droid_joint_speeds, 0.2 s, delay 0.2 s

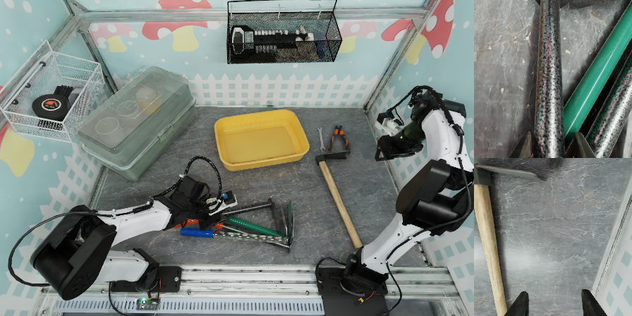R joints -24 105 99 -77 -6 -35, 344 -440 174, 16 3 -99, 19 -98 0, 41. L joints -35 76 24 -3 26 33, 195 82 35, 18 -65 -73, -96 -27 1, 34. Camera -123 35 829, 57 0 -82, 1 -100 0

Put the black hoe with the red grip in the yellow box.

[0.00, 0.00, 0.00, 0.00, 0.00, 0.00, 0.57, 0.01, 0.02, 0.02, -0.03, 0.03, 0.00, 1.00]
